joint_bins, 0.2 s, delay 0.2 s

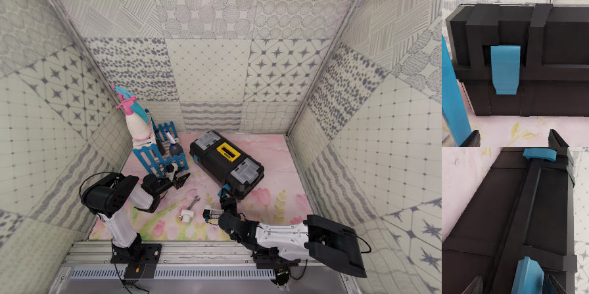R joints 72 72 17 29 55 -70, 218 -83 123, 94 23 -27, 25 11 96, 51. L joints -12 110 21 82 34 5, 358 135 95, 69 -71 -10, -72 -70 0, 56. Camera -47 -60 802, 64 -1 -77, 0 -100 0

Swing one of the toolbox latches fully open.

126 123 124 136 121 132 54 128 128 128 128 128 128 152
